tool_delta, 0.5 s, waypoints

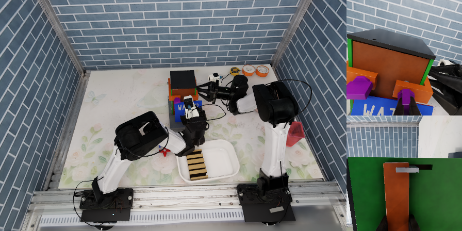R 99 690 620, -98 0 19, 0 100 0, 23. L 63 686 541, -8 0 100, 97 -25 8, 8. Camera 836, -2 82 57, 100 2 0

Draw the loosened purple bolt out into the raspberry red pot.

R500500500500500500477 L496501498500499363492
